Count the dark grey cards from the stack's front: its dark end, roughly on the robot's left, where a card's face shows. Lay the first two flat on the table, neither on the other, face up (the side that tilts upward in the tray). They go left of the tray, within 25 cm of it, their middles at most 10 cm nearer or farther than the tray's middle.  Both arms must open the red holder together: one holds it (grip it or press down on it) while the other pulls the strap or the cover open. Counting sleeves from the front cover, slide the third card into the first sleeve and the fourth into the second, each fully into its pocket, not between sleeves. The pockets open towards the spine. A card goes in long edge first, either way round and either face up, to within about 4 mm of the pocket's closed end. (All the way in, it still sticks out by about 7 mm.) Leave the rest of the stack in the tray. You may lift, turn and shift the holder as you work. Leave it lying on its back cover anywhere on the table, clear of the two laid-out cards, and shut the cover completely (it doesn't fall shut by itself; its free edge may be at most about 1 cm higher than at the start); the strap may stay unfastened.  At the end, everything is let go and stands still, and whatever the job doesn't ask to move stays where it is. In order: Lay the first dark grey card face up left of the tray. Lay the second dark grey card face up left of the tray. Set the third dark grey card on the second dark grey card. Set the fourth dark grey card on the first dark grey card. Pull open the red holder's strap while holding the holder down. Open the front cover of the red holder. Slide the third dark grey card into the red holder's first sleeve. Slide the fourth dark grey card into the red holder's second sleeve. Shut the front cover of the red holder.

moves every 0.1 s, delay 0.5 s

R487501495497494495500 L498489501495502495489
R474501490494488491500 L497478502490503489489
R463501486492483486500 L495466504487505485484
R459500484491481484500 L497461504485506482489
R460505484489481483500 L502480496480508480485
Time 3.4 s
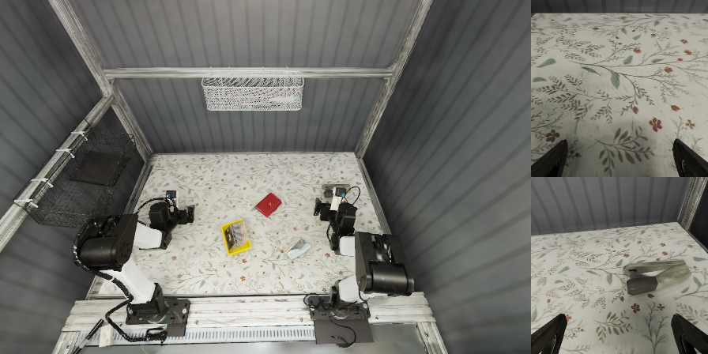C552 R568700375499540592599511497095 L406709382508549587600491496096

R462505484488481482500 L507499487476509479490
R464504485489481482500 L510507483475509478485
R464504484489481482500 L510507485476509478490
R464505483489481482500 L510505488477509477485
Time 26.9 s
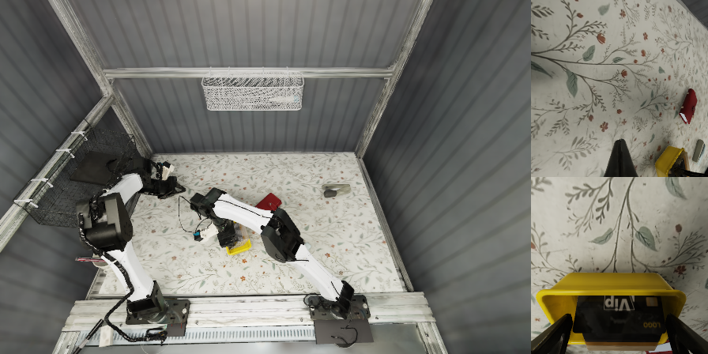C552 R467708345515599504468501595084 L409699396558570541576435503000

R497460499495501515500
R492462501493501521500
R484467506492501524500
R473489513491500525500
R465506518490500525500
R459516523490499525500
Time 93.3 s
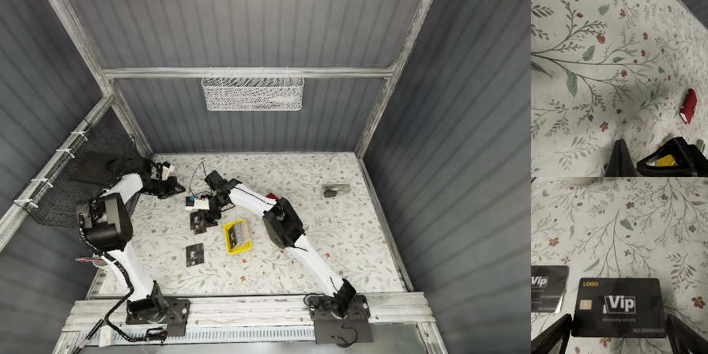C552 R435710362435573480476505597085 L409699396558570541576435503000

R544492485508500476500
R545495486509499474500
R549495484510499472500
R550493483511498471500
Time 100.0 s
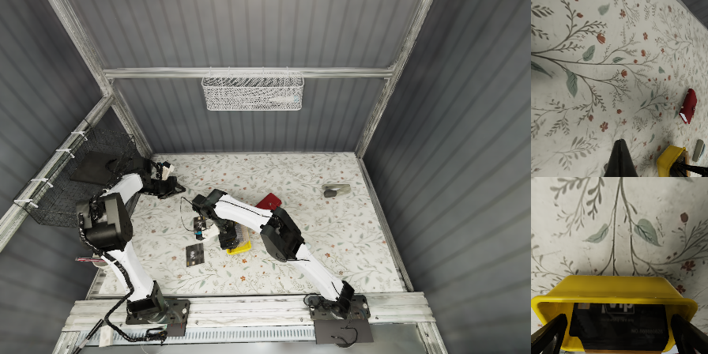C552 R468710345517599503475501597094 L409699396558570541576435503000

R499499499
hold
R498499499
R498499499
R498499499
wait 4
R501502499
R501503500
R501503500
R501502500
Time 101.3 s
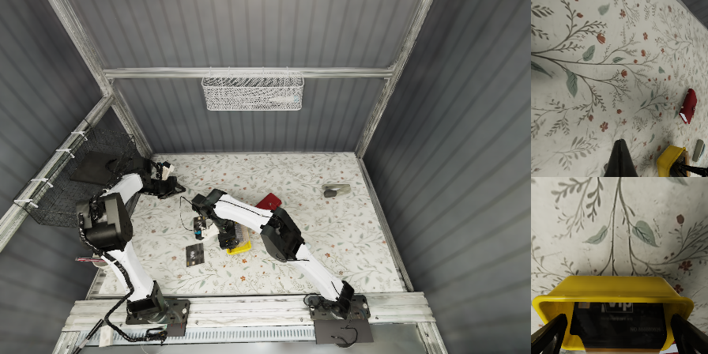C552 R468710345516599504476500597094 L409699396558570541576435503000

hold
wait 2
R501501500
R501502500
R501502500
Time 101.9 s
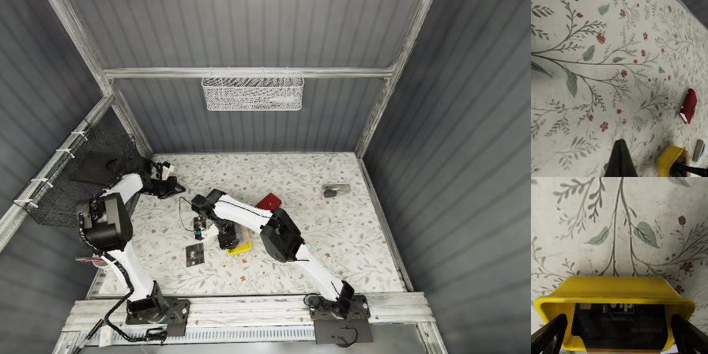C552 R468710344516599503475501597094 L409699396558570541576435503000

R501503500
R500502500
hold
hold
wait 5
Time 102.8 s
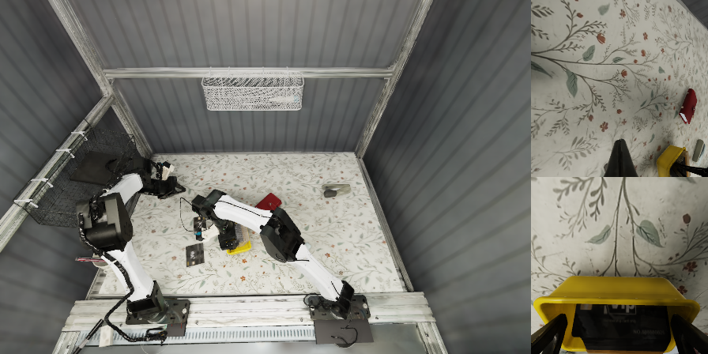C552 R468710344517598503475501597094 L409699396558570541576435503000

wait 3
R500500500500501500495
R500500500500501500495
R500500500500500500495
R500500500500500500495
R500500500500500500495
R500500500500500500495
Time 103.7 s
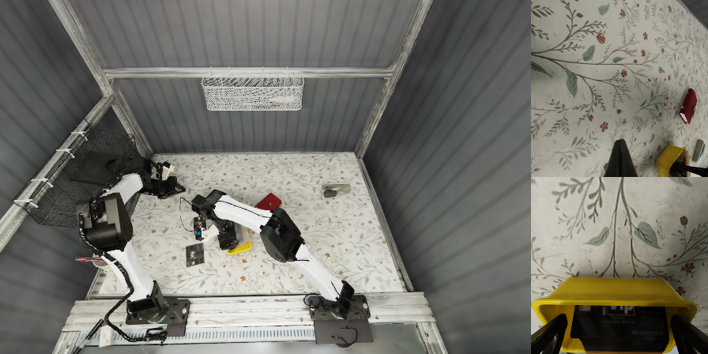C552 R468710344516599503475501597092 L409699396558570541576435503000

R500500500500500500495
R500500500500500500495
R500500500500500500495
R500500500500500500508
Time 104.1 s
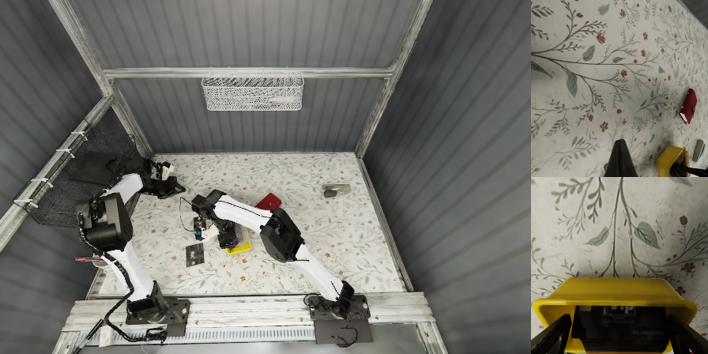C552 R468710344516599503476501597086 L409699396558570541576435503000

hold
hold
hold
R501492500
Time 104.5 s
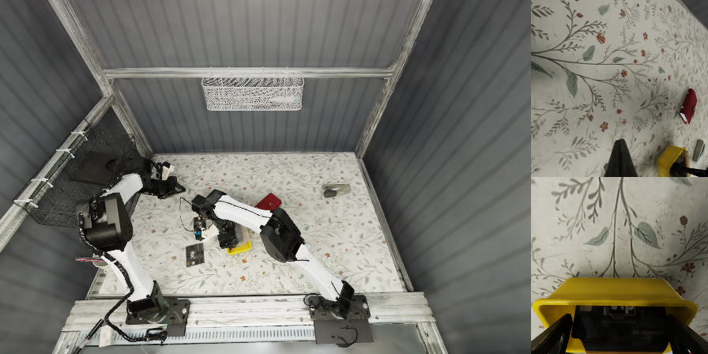C552 R468710344516599503476501597084 L409699396558570541576435503000

R503483501500500501500
R503470501498500506500
R503459501497500511500
R496456499496500519500
R491454499496500526500
R482460501496499530500
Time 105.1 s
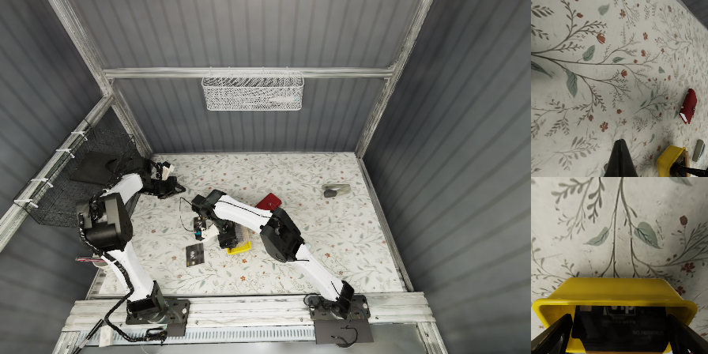C552 R468710344517599503476501597084 L409699396558570541576435503000

R474468503496498532500
R465478515496498531500
R460485526497498530500
R458486532498498528500
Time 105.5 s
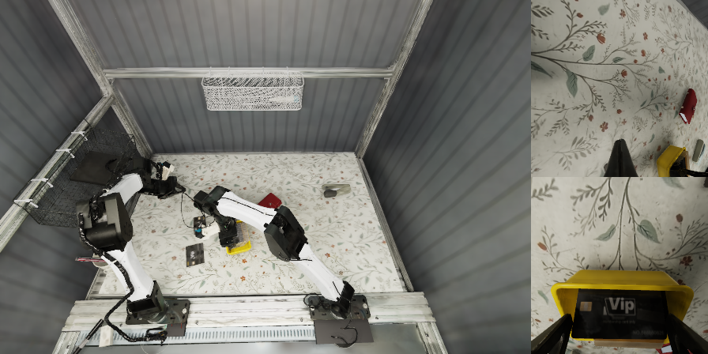C552 R469705343510600498477504597084 L409699396558570541576435503000

R457491535498497526500
R457496535497497525500
R459497533497497524500
R458497531497497525500
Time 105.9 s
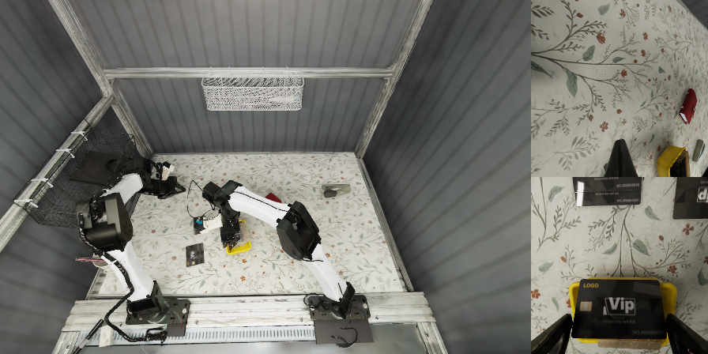C552 R466701344486599491479506597084 L409699396558570541576435503000

R458494529498497525500
R459493525499497524500
R469489517500497519500
R472488509500498517500
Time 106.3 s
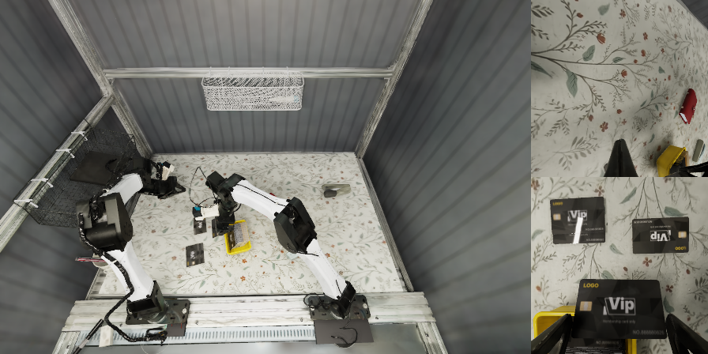C552 R454704355464592486479506598084 L409699396558570541576435503000

R474487505501498516500
R473488504501499515500
R476494502500499513500
R479497501499500511500
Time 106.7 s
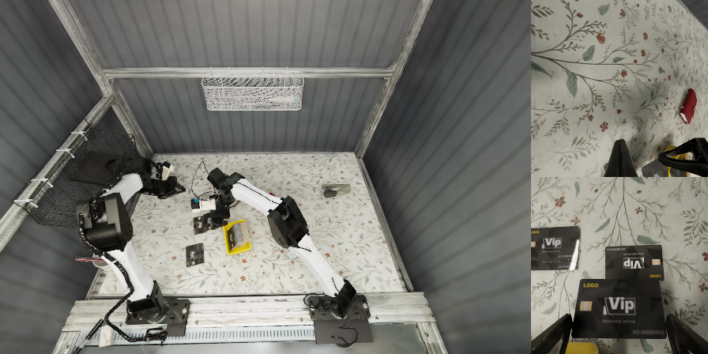C552 R446708362451585483478507597084 L409699396558570541576435503000

R482498500499499509500
R482496499500499509500
R481495499500499509500
R481493499500499510500
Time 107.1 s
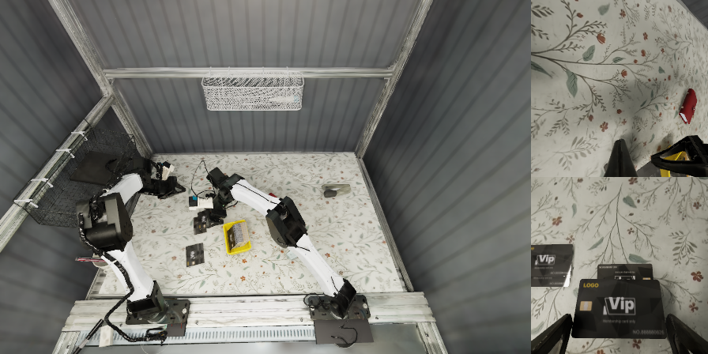C552 R441708363442580482477505597085 L409699396558570541576435503000

R484493499500499509500
R487494499500499507500
R490493500501499506500
R490492500501499506500
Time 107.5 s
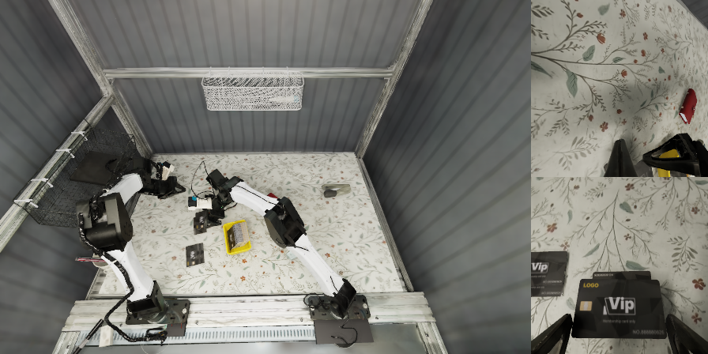C552 R438710364439577482477505597085 L409699396558570541576435503000

R491492500501498506500
R492491499501498505500
R493493499501498504500
R495494500501499503500
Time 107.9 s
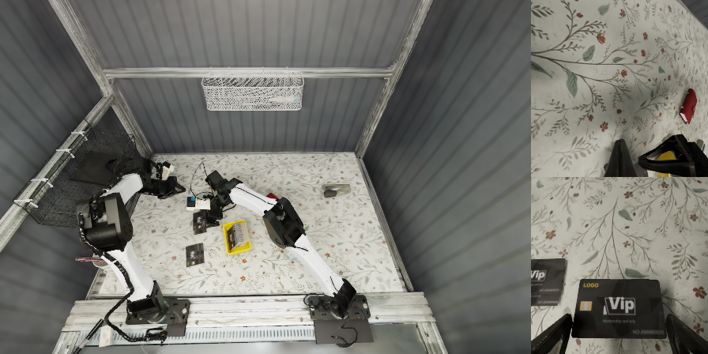C552 R436710363436575481478505597085 L409699396558570541576435503000

R496495501
R498496502
R499497502
R500498501
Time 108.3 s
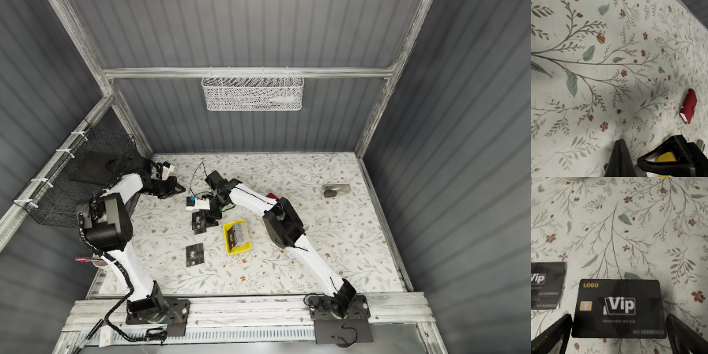C552 R435710363435573481477505597085 L409699396558570541576435503000

R500498502
R500498501
hold
hold
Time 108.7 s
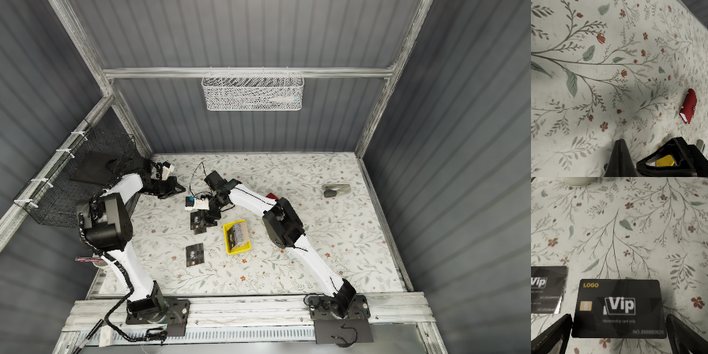C552 R433709363433572481476503597085 L409699396558570541576435503000

hold
R497509500
R494516499500499501500
R493521498
R494520497
R495517497500499501500
R496514497
R497515497
R499519495
R500518495
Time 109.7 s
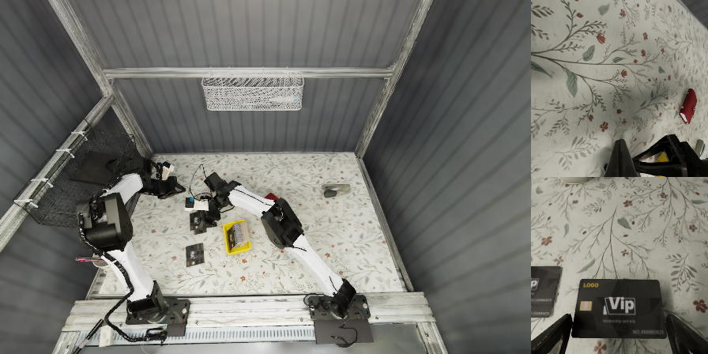C552 R432712363433572481476503597085 L409699396558570541576435503000

R501518494
R501517495
R501516495
R501515495
